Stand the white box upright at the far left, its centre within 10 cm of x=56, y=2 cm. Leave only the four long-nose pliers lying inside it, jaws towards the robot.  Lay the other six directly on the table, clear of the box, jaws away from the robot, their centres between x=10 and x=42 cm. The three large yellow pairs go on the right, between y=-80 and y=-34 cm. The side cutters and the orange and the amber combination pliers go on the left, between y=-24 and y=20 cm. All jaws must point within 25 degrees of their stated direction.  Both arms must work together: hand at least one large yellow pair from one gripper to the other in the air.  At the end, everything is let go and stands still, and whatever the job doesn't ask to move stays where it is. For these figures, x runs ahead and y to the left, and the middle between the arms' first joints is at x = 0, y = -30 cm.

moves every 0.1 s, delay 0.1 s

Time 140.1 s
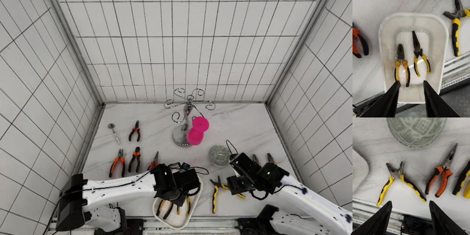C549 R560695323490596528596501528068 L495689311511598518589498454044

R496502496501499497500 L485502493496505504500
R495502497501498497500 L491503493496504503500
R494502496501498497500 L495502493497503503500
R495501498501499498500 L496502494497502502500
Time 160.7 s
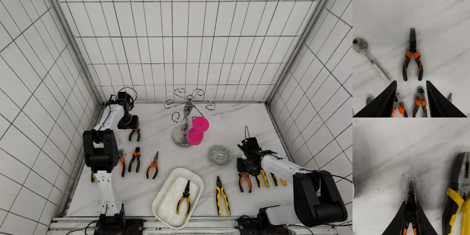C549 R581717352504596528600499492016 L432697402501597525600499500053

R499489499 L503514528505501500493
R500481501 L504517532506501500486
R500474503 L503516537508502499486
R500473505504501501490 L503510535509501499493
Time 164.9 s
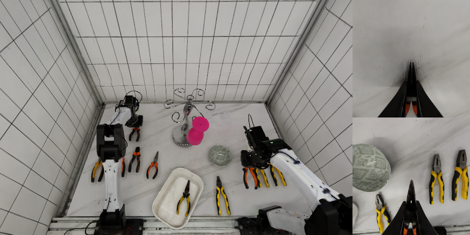C549 R578691347504596527600498492016 L433717422503594534600498497017

L499500499500499500484
L499500499500499500484
R486499495500501501490 L499495498
R472499490500503501490 L499490498
R474499490500503501490 L499490498
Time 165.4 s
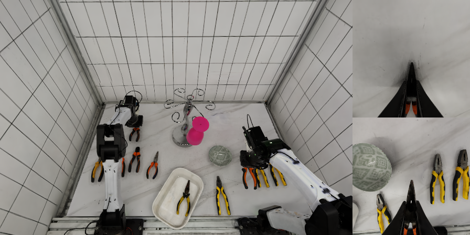C549 R575691347504596528600498493016 L433717422503594534600498497017

R475499488499507500490 L499482497
R475498487499509499490 L499473496
R479498489499507498490 L499473496
R481497490500508499490 L499459493
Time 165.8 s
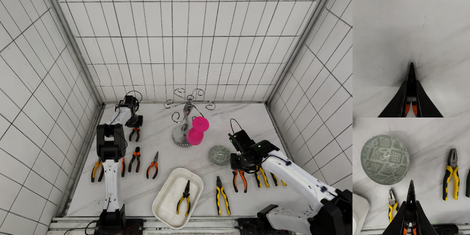C549 R564691343503596528600499493016 L433717421503595532600498497017

R484497490500509498490 L499445493
R479497489500509498490 L499431491504500501490
R485498491500507499490 L499431497507500500490
R483498491500508499490 L500433489508501500490
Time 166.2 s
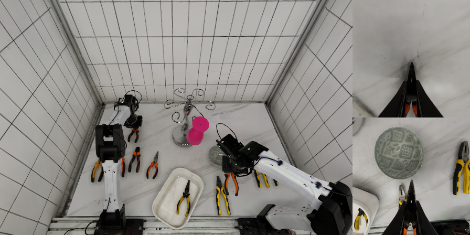C549 R555691340504596528599499490016 L433712417503596527600498497017

R478497489500509498490 L502441477507502500490
R472497488500507498490 L503449469505502500490
R469498488500509498490 L504459467504503500490
R471498488500511498490 L505467469505504500490
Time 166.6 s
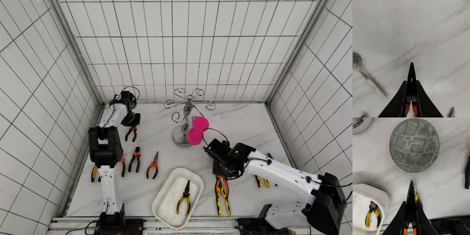C549 R545691337504596527599500487016 L434700410503596529600498497017

R468499488500511497490 L506474468505505500490
R481499492500510497490 L506475481507505500490
R482499492501511497490 L506473482508505500490
R480499491501511496490 L507472480509505500490
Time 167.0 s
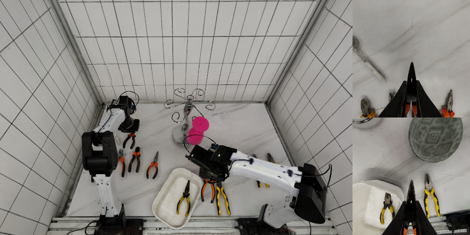C549 R532691333505596527598500480016 L435699398504596526600498494017

R471499489501511496490 L507474469508506500490
R480500492500509497490 L506474479508505500490
R483501493500511496490 L506474480509505500490
R482500493500511495490 L507477477508506499490
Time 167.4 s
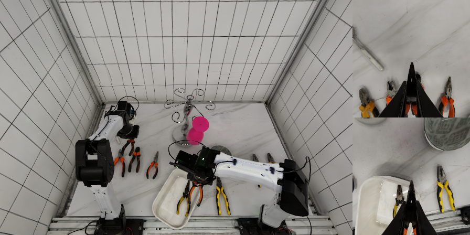C549 R521691330507596527596501474016 L436697387505596527600498490017

R472500491500511495490 L508480465507506499490
R482501492500509496490 L507478476507505499490
R486502492500509495490 L507477477507505500490
R487501492500510494490 L508480475507506500490
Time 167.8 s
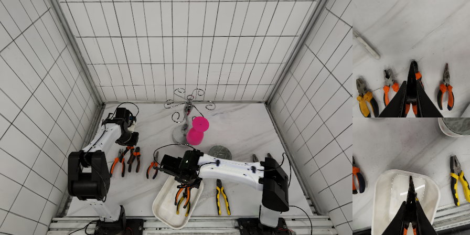C549 R509692328508596526594501466016 L438695376506596528599497487017

R477502491500510494490 L508484463505506500490
R485503492500508494490 L506483473505505500490
R493515494499507494490 L504483489506504499490
R498524495499507493490 L502486500505503499490
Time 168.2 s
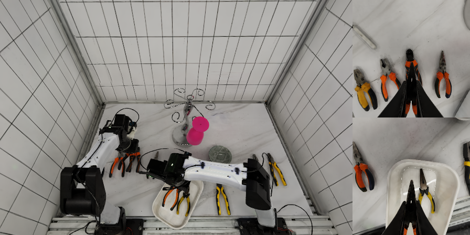C549 R499693325509596526591502459016 L440693366507595529598498482017

R499524496499506493490 L502489502504502499490
R500529496500504495490 L502488503504501500490
R503529498500502497490 L502488503504501500490
R507528500 L501488503504501500490
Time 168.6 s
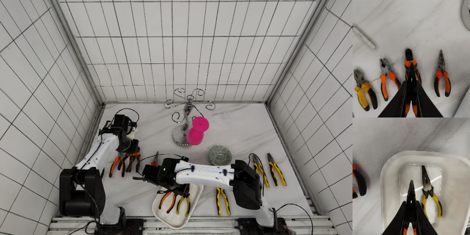C549 R496701324514596524589499455016 L440693366508595530598498481017

R509522500500501496490 L501490503504501500490
R508521500500501496490 L501492503
R507520500500501496490 L501495503
R510521500500500495490 L501497503
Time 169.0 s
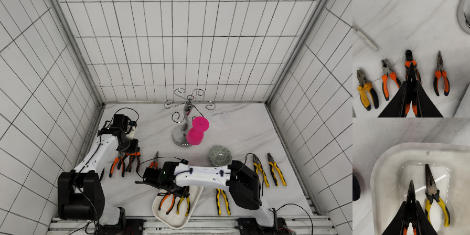C549 R496707324512596525589500454016 L440691366508594532598498481017

R511520500499500495490 L500498502
R511518499499500495490 L500498502
R511516499499500495490
R511516499499500495490
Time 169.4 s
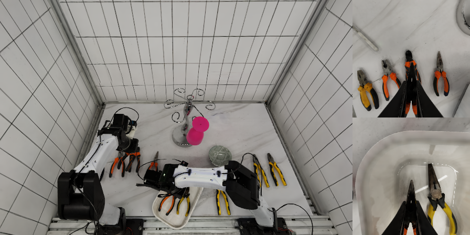C549 R495711324512596525589501454016 L440690366508594533598498480017

R512516499499500494490
R513515499499500494490
R513511499499500494490
R513509499499500494490
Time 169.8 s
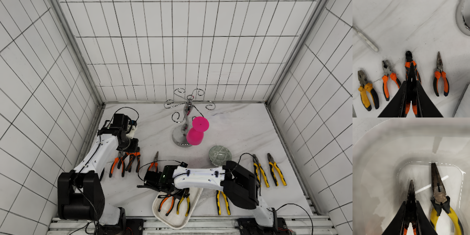C549 R495714324512596525589501454016 L440690366508594533598498480017

R513507499499500494490
R513507499499500494490
R514506499499500494490
R514506499499500494490
R513506499499500494490
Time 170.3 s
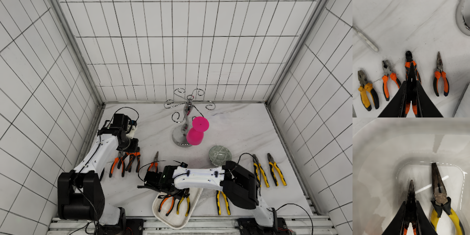C549 R495715324512596525589501454016 L440690366508594533598498480017

R510504499499500495490
R508501500500500497490
R506499500
R504498501
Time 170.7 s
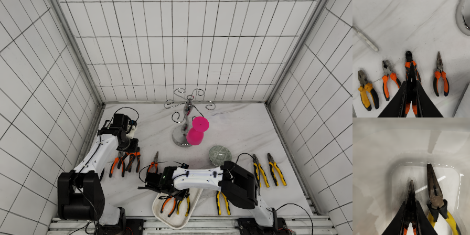C549 R497716324515596524589497454016 L440690366508594533598498480017

R503498500
R503498500
R503498500
R503498501
R503498501
R503499500
R502499500
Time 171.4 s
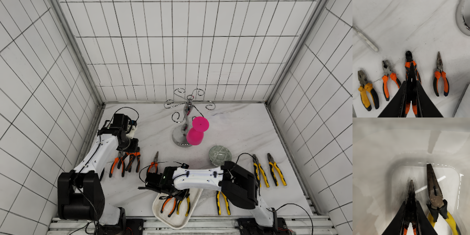C549 R498716324515596524589497454016 L440690366508594533598498480017

R502499500
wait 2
R501499500500500499514
R501499500500500499510
R501499500500500499508
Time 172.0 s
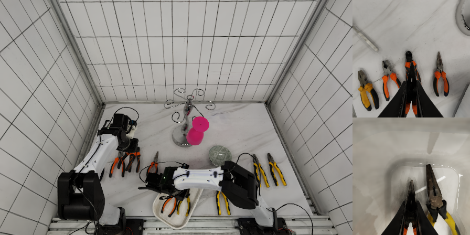C549 R499716324517595525589496454022 L440690366508594533598498480017

R495500500
R494500500
R494500500
R494500500
R494500500
R494500500
R498485498
R502471496
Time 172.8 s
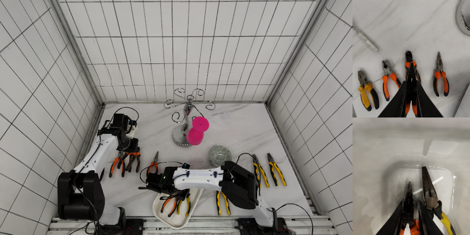C549 R500716324518595525589495454026 L440690366508594533598498480017

R504468496
R506463494 L512501491500501500490
R508463493 L524501482500502501490
R511464491 L534502473500503502490
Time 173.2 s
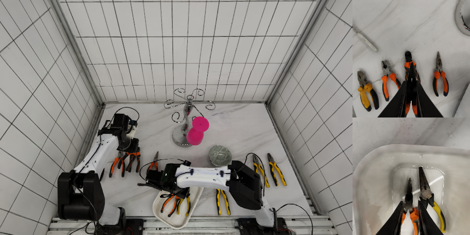C549 R500707324516595525589497454026 L442690366509594533598498478017

R509473492 L522503476
R513472492 L518505476499498503490
R517471493 L518507475498497503490
R520469493 L522508471498498504490
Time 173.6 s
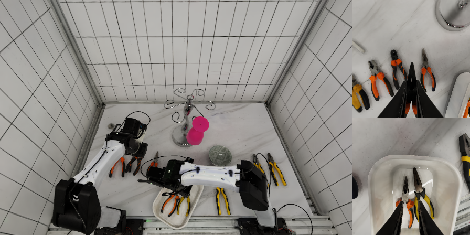C549 R503699323517595525589496454026 L453689360511593535596499472017

R529472497499495501500 L524506470498498504490
R538479501499491500500 L520506472499497504490
R546486503499487499500 L518507472498496505490
R545492508500486499500 L517508472498496505490
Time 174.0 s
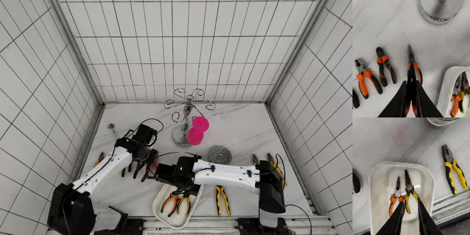C549 R512690322515596526591497458026 L465689353512593535594500467017

R541496510501485500500 L516508473499496505490
R539499512501484501500 L515508473499496505490
R524500511502487501500 L505507480499495505490
R524500512502488502500 L506507482499495505490
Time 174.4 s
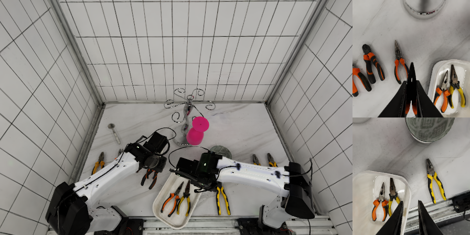C549 R528688324513596526595496469026 L475690345512593534593501464017

R526501512502487502500 L508507481500495506490
R537502513502487501500 L514507477500497506490
R525499511502489501500 L508507482500496506490
R523499511502489502504 L509507484500495506490
